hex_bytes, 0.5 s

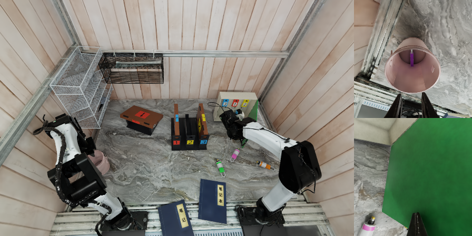R 388 720 484, 69 59 42, 71 -68 -19, 0. L -397 719 340, 0 100 1, 86 -1 52, 25. Camera 878, 1 78 62, 100 -1 0

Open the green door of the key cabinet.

7FF7FE7FF8007F47F3FFF800800800800800800B9B
